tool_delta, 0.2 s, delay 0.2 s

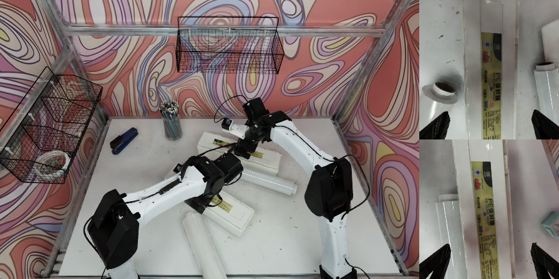R 124 742 593, -28 89 37, 43 -24 87, 94. L -24 748 392, -16 91 38, 55 -24 80, 94. Camera 880, 0 77 64, 100 0 0

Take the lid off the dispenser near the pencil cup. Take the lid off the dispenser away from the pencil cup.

R502490509505494494500 L500496500503501501500
